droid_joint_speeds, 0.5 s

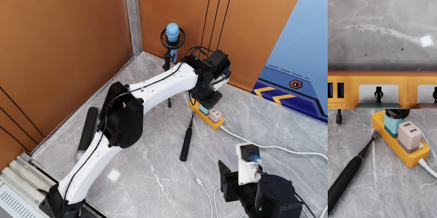R joints 40 80 40 14 0 0, 320 -38 171, 69 58 -44, 64 -77 0, 54. L joints -20 143 135 -59 0 -1, 544 116 94, 38 -14 -92, -33 -94 1, 39. Camera 42 7 709, 51 30 -80, 51 -86 0

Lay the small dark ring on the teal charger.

[0.00, 0.00, 0.00, 0.00, 0.00, 0.00, 0.41, 0.00, -0.01, -0.01, 0.01, 0.01, 0.00, 0.67]
